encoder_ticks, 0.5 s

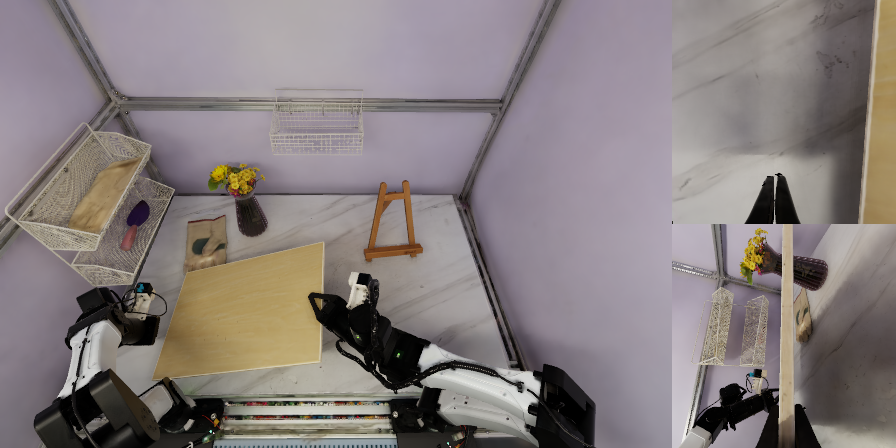R joints 59 56 27 15 15 78, 206 -22 221, 68 69 -24, 3 -36 -93, 8. L joints 39 63 33 -41 8 38, 191 424 66, 36 9 -93, 0 -100 -9, 0. Camera -120 -61 902, 63 -1 -78, -1 -100 1
2724,2681,2357,2213,2214,2937,8,2488,2763,2428,1581,2144,2480,0

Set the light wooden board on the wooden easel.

2472,2483,2293,2117,1946,2930,0,2479,2705,2490,1413,2262,2423,0
